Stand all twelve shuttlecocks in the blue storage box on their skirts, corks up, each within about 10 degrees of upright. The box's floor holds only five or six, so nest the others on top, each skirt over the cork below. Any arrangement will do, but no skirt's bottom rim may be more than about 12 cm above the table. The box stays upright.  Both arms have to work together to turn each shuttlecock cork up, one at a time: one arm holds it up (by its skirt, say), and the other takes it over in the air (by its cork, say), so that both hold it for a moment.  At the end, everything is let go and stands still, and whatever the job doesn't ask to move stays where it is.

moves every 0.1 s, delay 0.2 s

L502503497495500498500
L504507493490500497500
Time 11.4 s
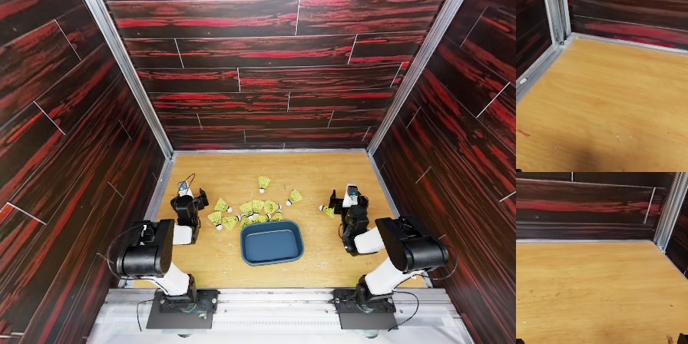C551 R588690372520514597598489482088 L420695377472531591595498530088

L511502488485501493495
L518492487483502489495
L534492483478503483491
L545502477471503479494
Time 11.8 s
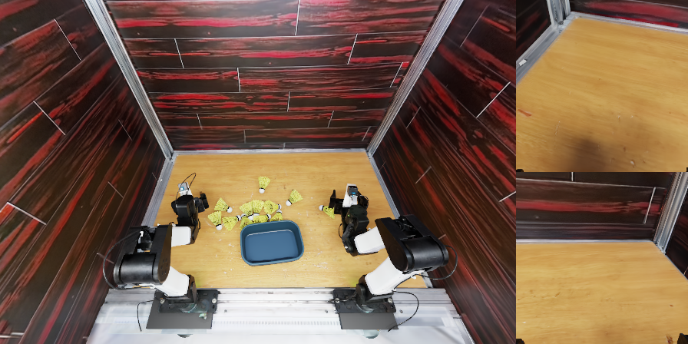C551 R588690372520514597598489482088 L422695374474542587595497530084

L555517471464503479500
L557525467460501480500
L557523465458498483500
L554521466458496486500
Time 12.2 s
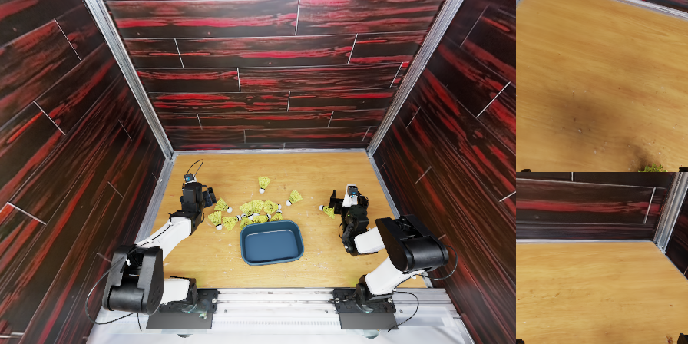C551 R588690372520514597598489482088 L439691372490565575596485525078

L552518465458493491500
L550515463458492495500
L549512465459490500500
L547509466460489504500
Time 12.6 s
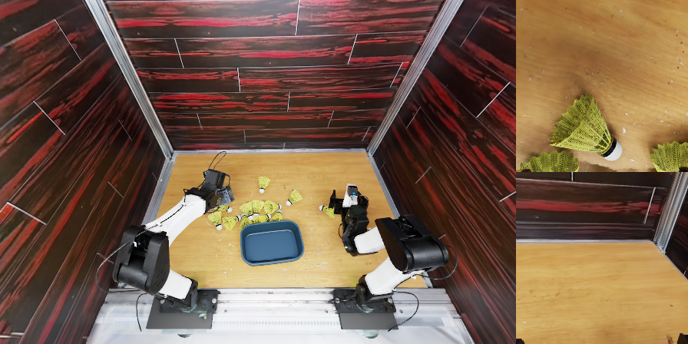C551 R588690372520514597598489482088 L459695368499588547594485531078

L545506482470492505500
L543503496480496506500
L523501496488497505500
L506500492492497504500
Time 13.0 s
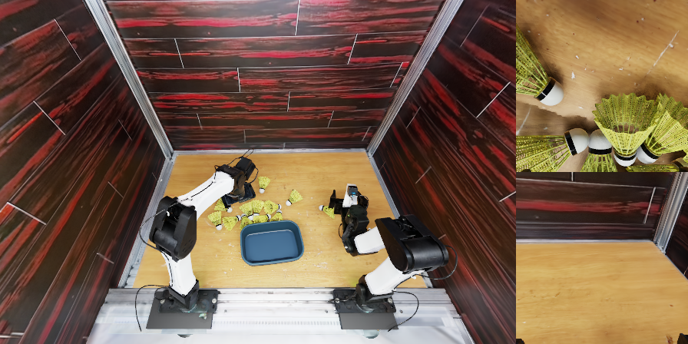C551 R588690372520514597598489482088 L479696367497598521593495537078

L493500486493497504500
L492498489494497503500
L494498492496498503500
L495498494497498502500
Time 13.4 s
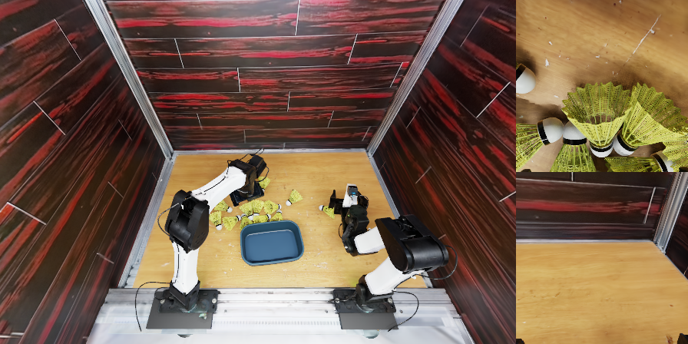C551 R588690372520514597598489482088 L482697367495598517593498538078

L496499495497499502500
L497500497
L498500499
L499502500
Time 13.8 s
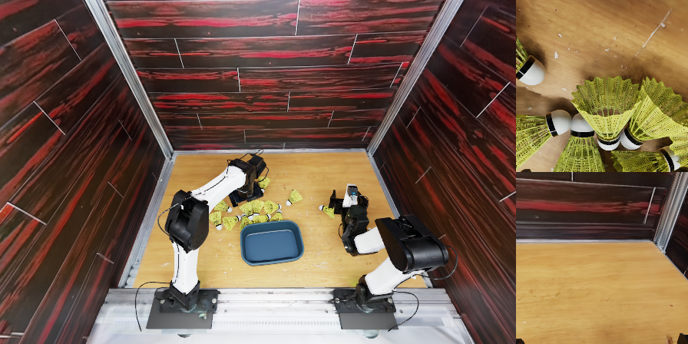C551 R588690372520514597598489482088 L482696365493599514592501539078

L499502500
hold
hold
hold
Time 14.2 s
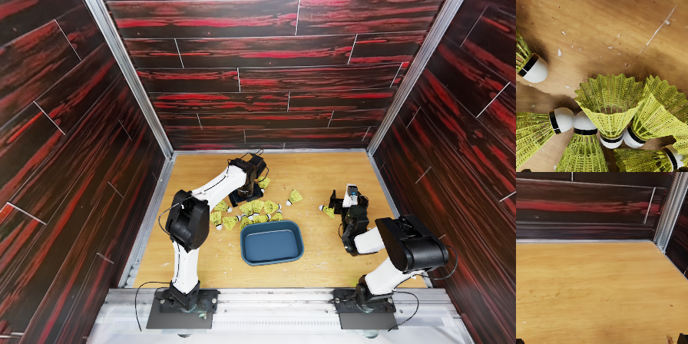C551 R588690372520514597598489482088 L481696365493599513592502539078

L503507511508496501500
L507513521515493502500
L507529522516493503500
L505540521515494503500
L503546515508498502500
